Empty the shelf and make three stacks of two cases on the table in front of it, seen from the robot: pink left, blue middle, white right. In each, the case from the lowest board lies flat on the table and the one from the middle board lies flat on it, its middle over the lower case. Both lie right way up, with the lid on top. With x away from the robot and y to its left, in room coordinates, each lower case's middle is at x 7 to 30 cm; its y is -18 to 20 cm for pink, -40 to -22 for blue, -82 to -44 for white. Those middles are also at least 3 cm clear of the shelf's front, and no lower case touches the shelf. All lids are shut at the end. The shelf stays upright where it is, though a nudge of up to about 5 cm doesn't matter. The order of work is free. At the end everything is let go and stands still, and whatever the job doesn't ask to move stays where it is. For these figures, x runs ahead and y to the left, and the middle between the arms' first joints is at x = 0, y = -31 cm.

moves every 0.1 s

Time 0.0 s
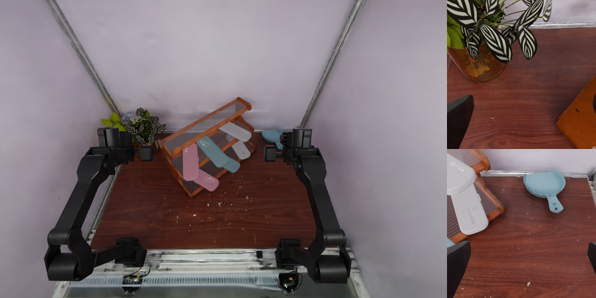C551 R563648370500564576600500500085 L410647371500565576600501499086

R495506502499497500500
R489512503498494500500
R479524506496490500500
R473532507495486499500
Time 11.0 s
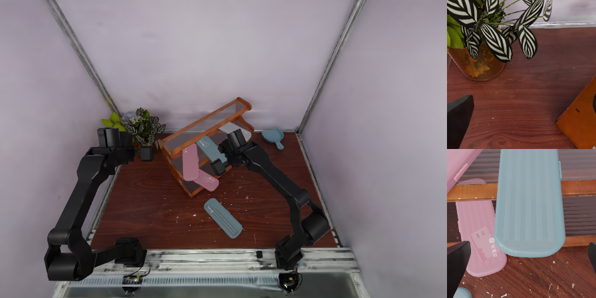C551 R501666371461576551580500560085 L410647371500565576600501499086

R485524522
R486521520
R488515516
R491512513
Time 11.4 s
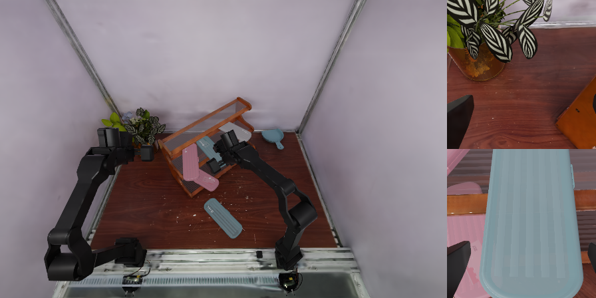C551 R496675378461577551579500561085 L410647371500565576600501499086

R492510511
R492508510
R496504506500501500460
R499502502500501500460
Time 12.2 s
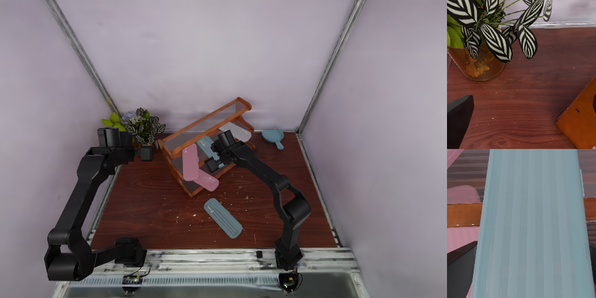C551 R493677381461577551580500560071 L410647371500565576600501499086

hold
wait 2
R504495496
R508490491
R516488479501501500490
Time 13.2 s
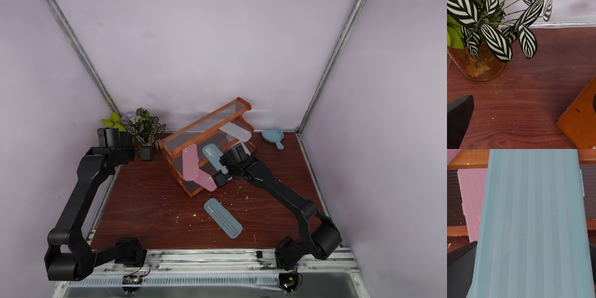C551 R503673358460574554580500560071 L410647371500565576600501499086

R514514433503496503490
R512525435500497500490
R510533436496497497490
R507540441497496498490
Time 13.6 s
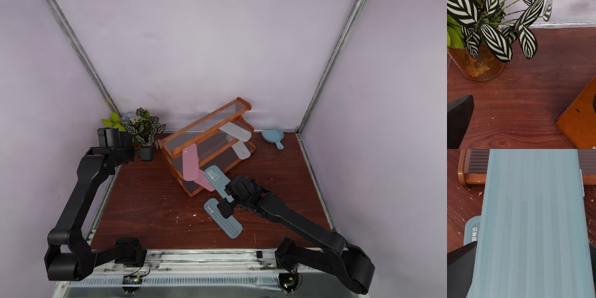C551 R507683332458575551577499564071 L410647371500565576600501499086

R504545444498494499490
R502547455498495499490
R500546465498496499490
R500536479
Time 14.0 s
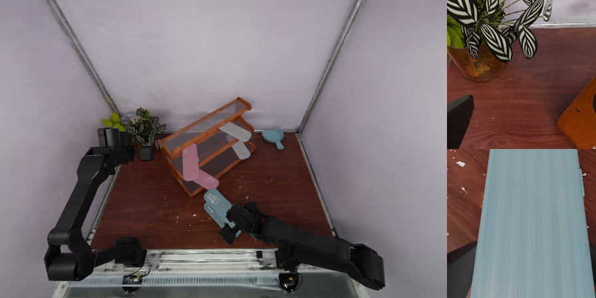C551 R508701315455576547572500569071 L410647371500565576600501499086

R500526486499498500490
R500512495
R500505499
hold
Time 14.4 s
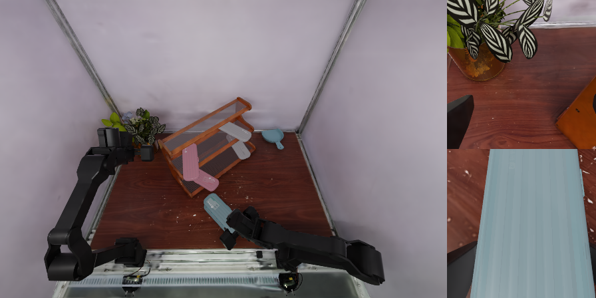C551 R508705313454576546572501570071 L410647371500565576600501499086

hold
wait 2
R500508498499499500490
R499515498499497500490
R499518499
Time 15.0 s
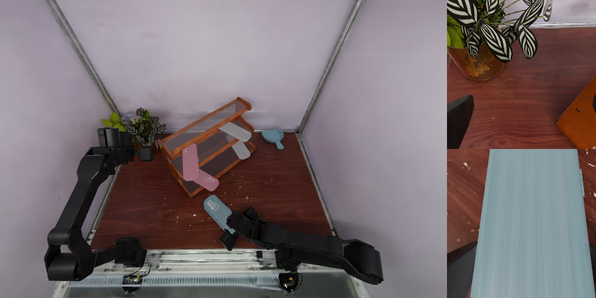C551 R508709313454577544570502571071 L410647371500565576600501499086

R499516500
R499508500500500500516
R500503501500501500516
R500499501501500500516
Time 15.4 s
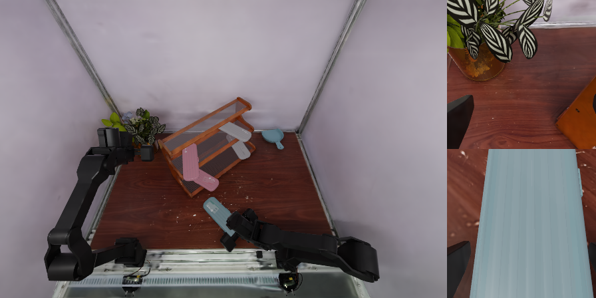C551 R508712313453577544570502571087 L410647371500565576600501499086

hold
hold
hold
hold
R502495498
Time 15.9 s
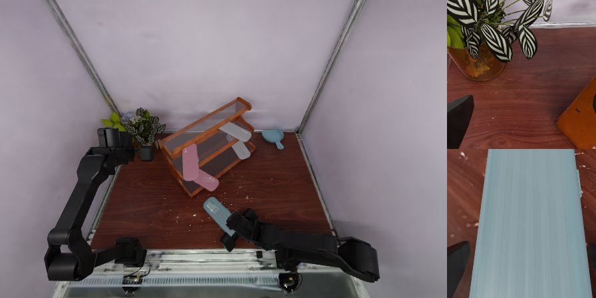C551 R508712313453577544570501571086 L410647371500565576600501499086

R505489495
R505482495500500501500
R505479497
R499479510500499503500
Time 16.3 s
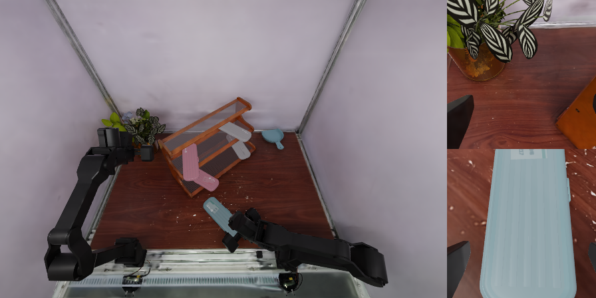C551 R510705312453576544570502571086 L410647371500565576600501499086

R493480522501499504500
R486484540503496504500
R481487552504494503500
R479491562504494503500
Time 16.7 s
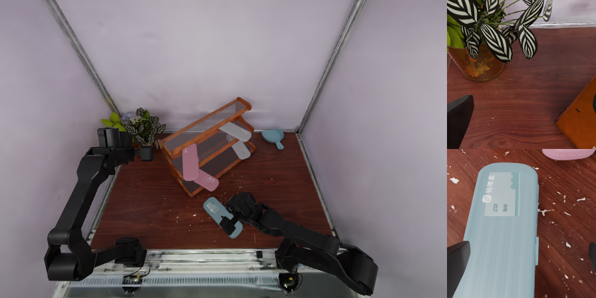C551 R504700329447572544566502575086 L410647371500565576600501499086

R477491564504493503500
R479493559504494503500
R482495552504494503500
R487497536503495503500
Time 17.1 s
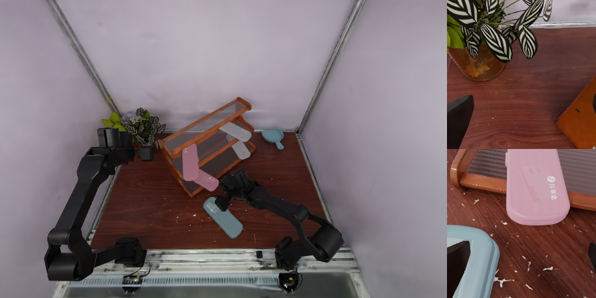C551 R497698351441568544560501580086 L410647371500565576600501499086

R491497526503497502500
R495499512
R498499505
hold
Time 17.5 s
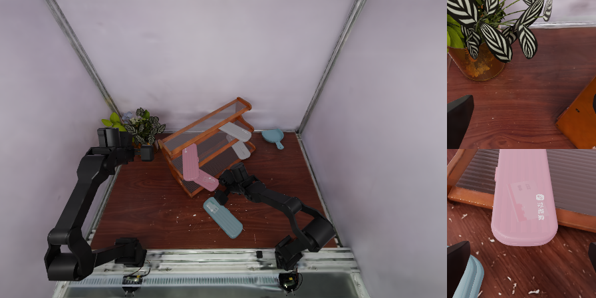C551 R495698356440567544559500581086 L410647371500565576600501499086

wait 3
R495504503
R489507506
R481514510499499501500
R476518515
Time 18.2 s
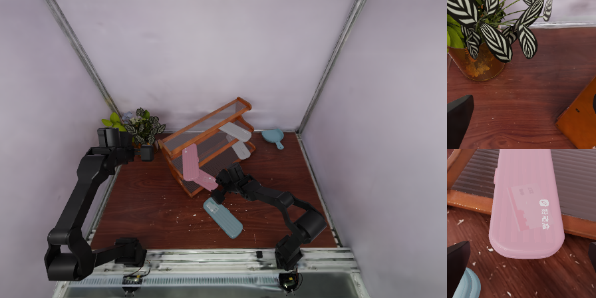C551 R490702359439567543558500582086 L410647371500565576600501499086

R476518516
R479516515
R484513511
R487509509
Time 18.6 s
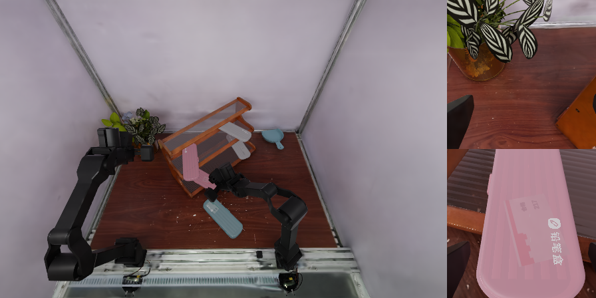C551 R483708364439567542557501582086 L410647371500565576600501499086

R488507508
R489506508
R493504504500500500460
R497501502500500499460
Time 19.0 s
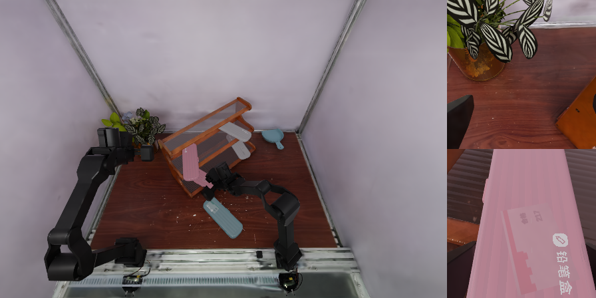C551 R479711366439567542557501582072 L410647371500565576600501499086

R500501500500500499460
R499500500500499500460
R500501500500500500460
R501500501501501500460
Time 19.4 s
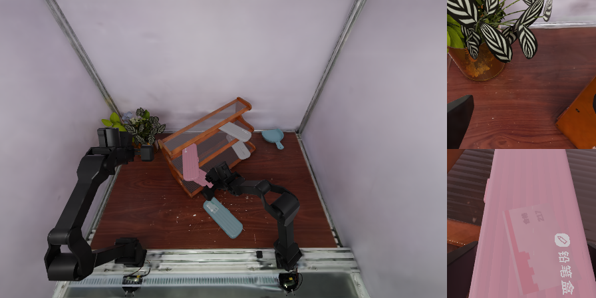C551 R479711366439567542557501582070 L410647371500565576600501499086

hold
hold
hold
hold
R504495498
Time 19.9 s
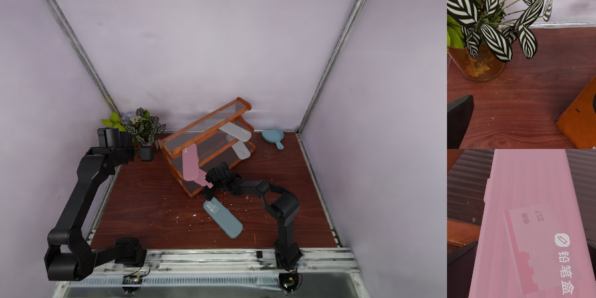C551 R479711366439567543558500582070 L410647371500565576600501499086

R507490494
R511481488502499503490
R513476484504500505490
R514476470506499507490
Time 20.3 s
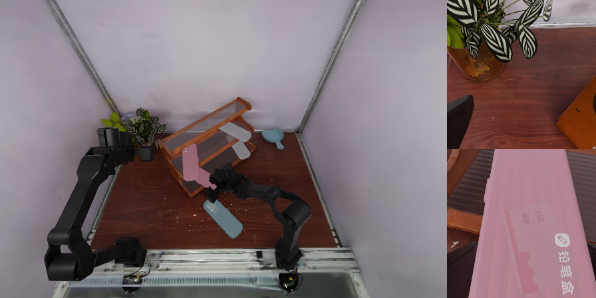C551 R484703361437563545557500582070 L410647371500565576600501499086

R514476460508499509490
R504483453506497508490
R494489453504495506490
R479497452502492504490
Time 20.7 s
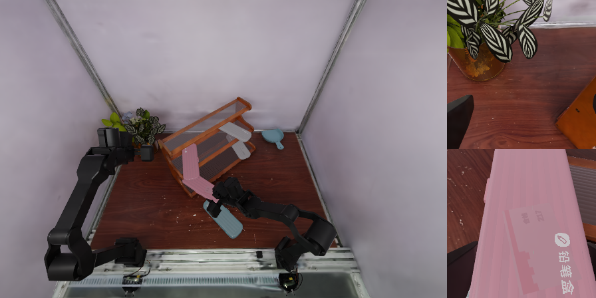C551 R484698342429554545553499585070 L410647371500565576600501499086

R468502449502490503490
R462507450500490500490
R460511451498490498490
R460516454497491496490
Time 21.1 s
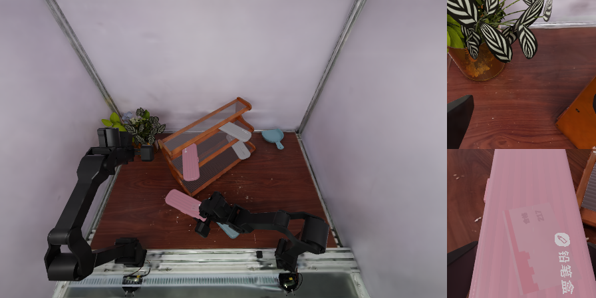C551 R469701322424555534540499592070 L410647371500565576600501499086

R460518455497491495490
R464516460497492495490
R469515465497493495490
R478510476498495497490
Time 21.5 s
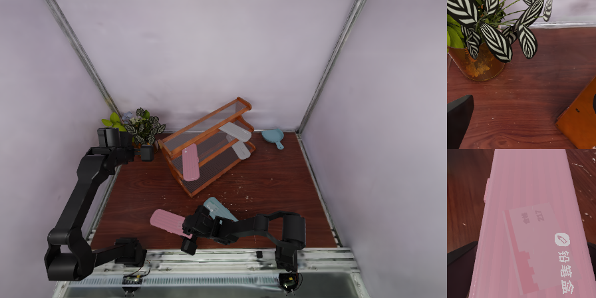C551 R455708307425562523529500596070 L410647371500565576600501499086

R484507482499496498490
R492503492
R497500498
R499498501
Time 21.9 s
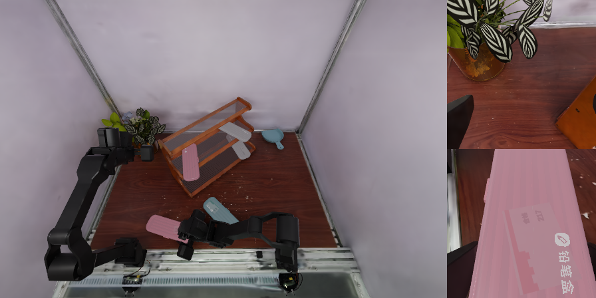C551 R453710304425563521527500596070 L410647371500565576600501499086

hold
hold
R499498500
R499498499
hold
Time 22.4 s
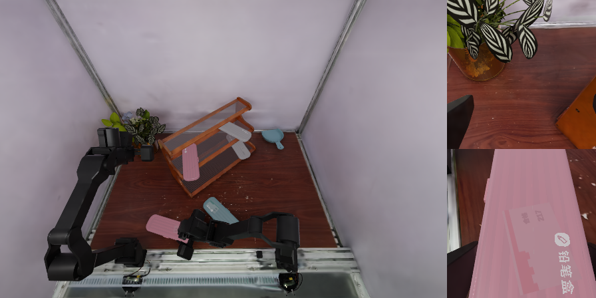C551 R453710304425563521527500596070 L410647371500565576600501499086

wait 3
R500507500
R499514499499499500490
R500518499
R500517499
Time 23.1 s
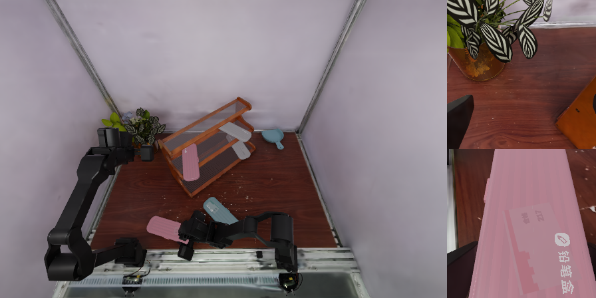C551 R452714304425563520527501596070 L410647371500565576600501499086

R501510499500500500517
R500504499500500500517
R500501499500500499516
hold
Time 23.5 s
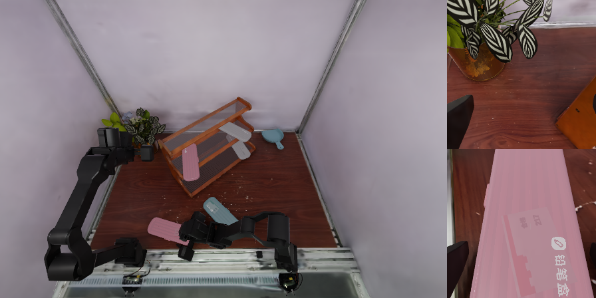C551 R452716304425563520527501596087 L410647371500565576600501499086

hold
hold
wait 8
R504492499
R509486498
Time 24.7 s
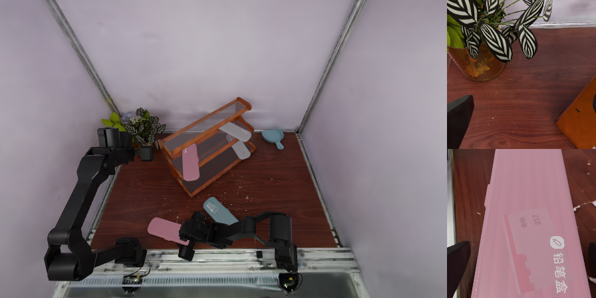C551 R453714304425563520527501596086 L410647371500565576600501499086

R513476501499502499500
R514470506499505497500
R514464519497511493500
R512461528495516490500
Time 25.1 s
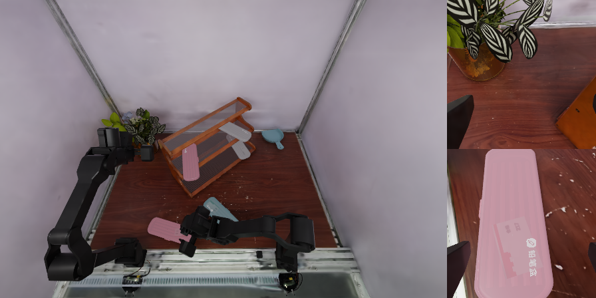C551 R458702308432569525536502593086 L410647371500565576600501499086

R510457537493520488500
R510455540492523487500
R511451543492525488500
R512450544492526489500
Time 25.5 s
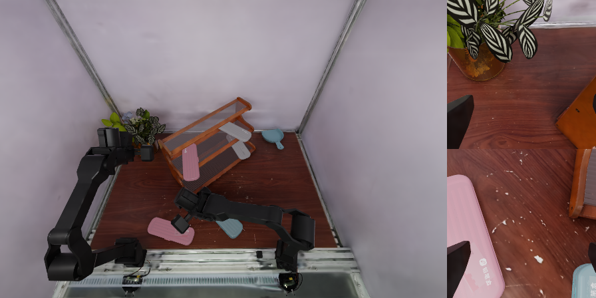C551 R462683324455582535564502577086 L410647371500565576600501499086

R511450542492526491500
R511449542493527492500
R509457535495522495500
R507465529497518497500
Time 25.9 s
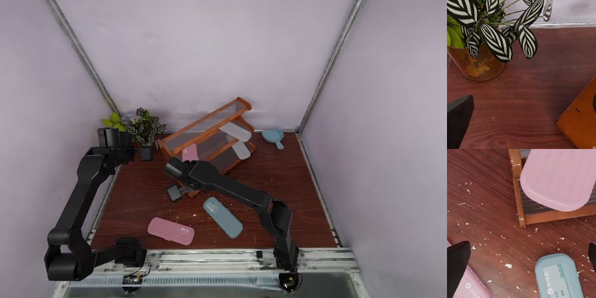C551 R466665339476588540586501551086 L410647371500565576600501499086

R505478519498513498500
R503484513499508499500
R501493505500504500500
R500499502
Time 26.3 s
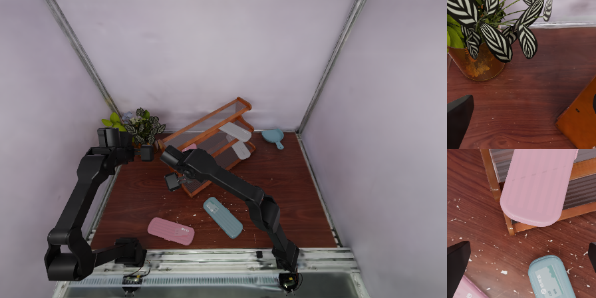C551 R468660344481589541591500541086 L410647371500565576600501499086

hold
hold
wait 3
R500507505499499500500
R500516510497499498500
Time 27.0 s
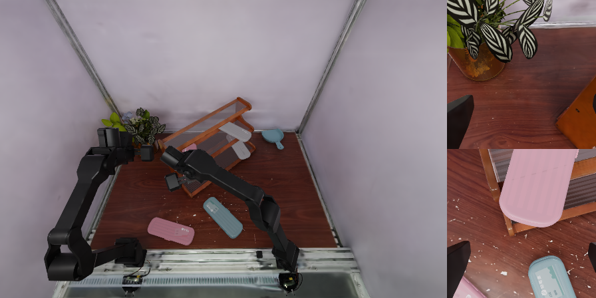C551 R468661345482590540591500541086 L410647371500565576600501499086

R498527516496498498500
R496533519497498498500
R496530517
R495521514
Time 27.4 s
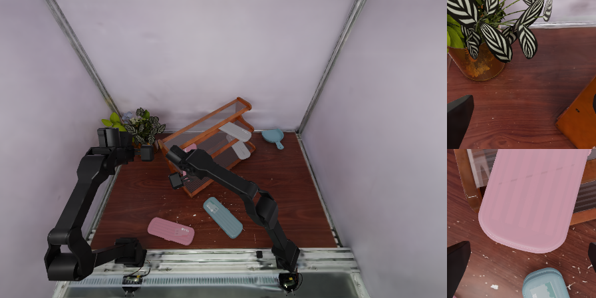C551 R467673352483591537590500543086 L410647371500565576600501499086

R494516510
R494515510
R497510505499500500460
R499504502499500500460
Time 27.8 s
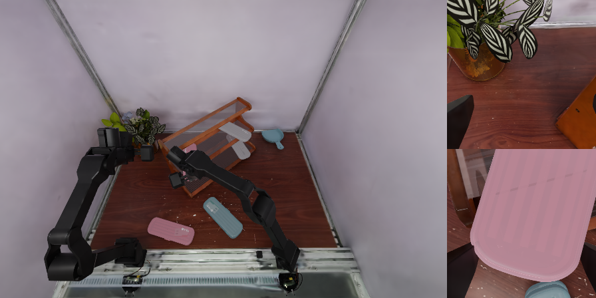C551 R465678355483592536590500543069 L410647371500565576600501499086

R500500500500500500460
R500499500501500500460
R499501500500500500460
R500501500500500500460
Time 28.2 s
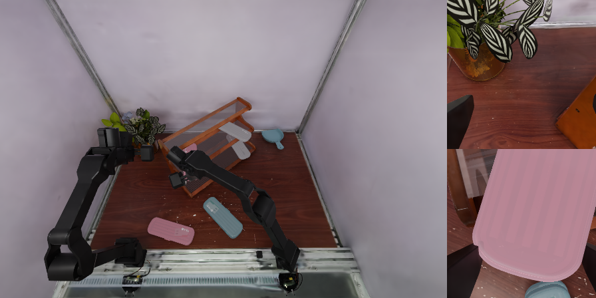C551 R465678355483592536590500543066 L410647371500565576600501499086

hold
R503495496
R506490492501499500490
R513487487505498501490
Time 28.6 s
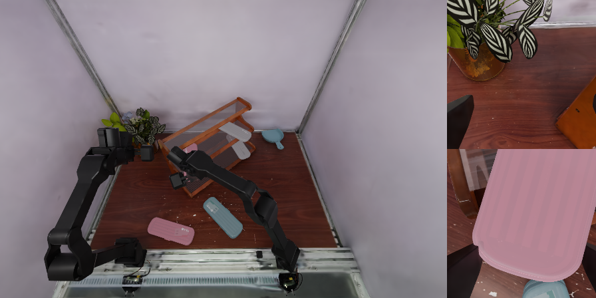C551 R467675352482591537590500544066 L410647371500565576600501499086

R516486484509497502490
R516489470512491504490
R514492458514486506490
R508499448513481506490
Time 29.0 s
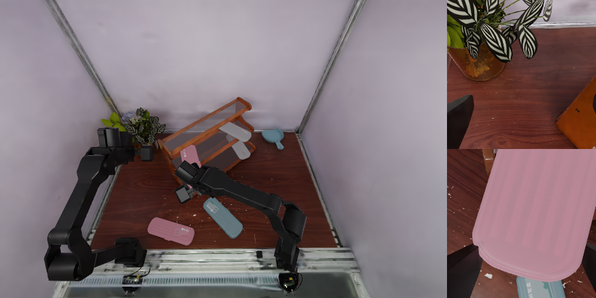C551 R472671339471583548583497556066 L410647371500565576600501499086

R503504446510479505490
R492511451507476504490
R482515456505474503490
R481526463500474497490
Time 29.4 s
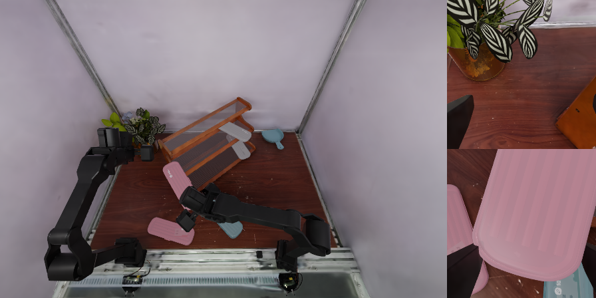C551 R468676320452577542560494580066 L410647371500565576600501499086

R483534465495473491490
R488544469492472487490
R491552470492470485490
R493549475494473488490
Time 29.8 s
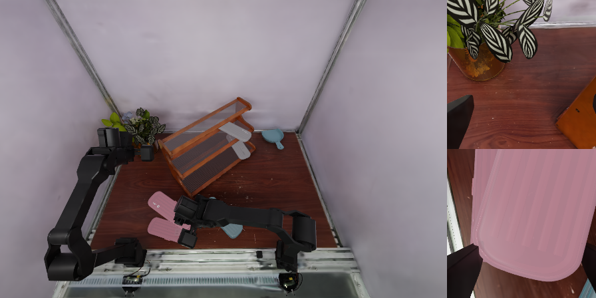C551 R464693308455588515524496597066 L410647371500565576600501499086

R494544479495476491490
R496531486497482495490
R497521490498487497490
R499511495499494499490
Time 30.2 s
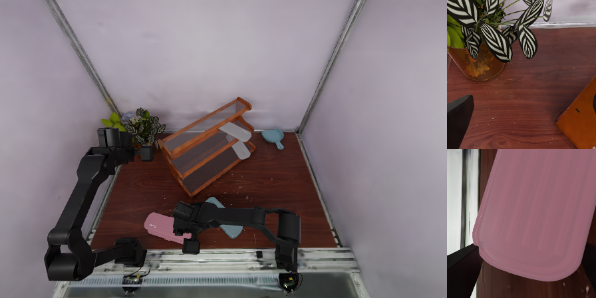C551 R462705303460591501501499600066 L410647371500565576600501499086

R499503498
hold
hold
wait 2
R500508500499500500490
